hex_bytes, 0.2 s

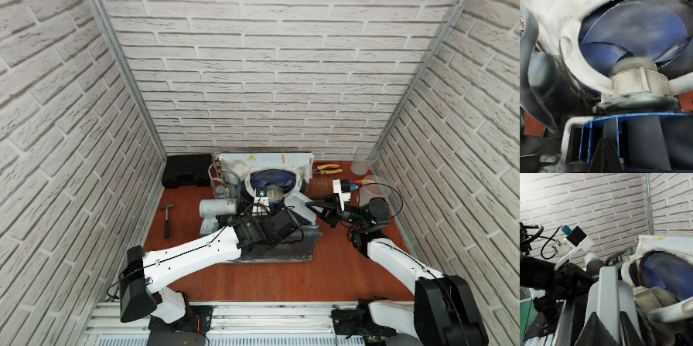R 169 566 373, -96 -11 24, 21 23 95, 16. L 9 617 364, -4 57 82, 100 2 3, 0. Camera 861, 1 75 66, 100 -2 0

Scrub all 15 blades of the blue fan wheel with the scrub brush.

800800800800800800FFF80D8057FF7FD8157EFFFF
